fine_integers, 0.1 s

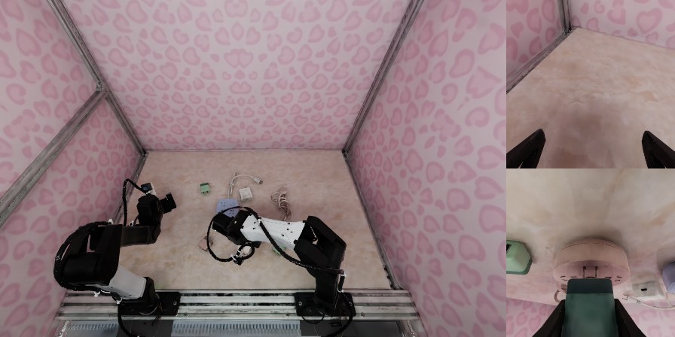R 235 -66 75, 43 -26 -86, 49 87 -2, 39. L 389 359 78, 86 26 -44, 33 -94 8, 93. Camera -114 -64 891, 64 1 -77, 0 -100 -1
23463,-6573,7501,6527,25430,-2019,3901,38878,35935,7830,-25313,-4997,-15961,9320

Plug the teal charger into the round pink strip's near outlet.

23247,-6489,7004,6477,25543,-2271,0,38884,35935,7837,-25312,-4995,-15963,9320
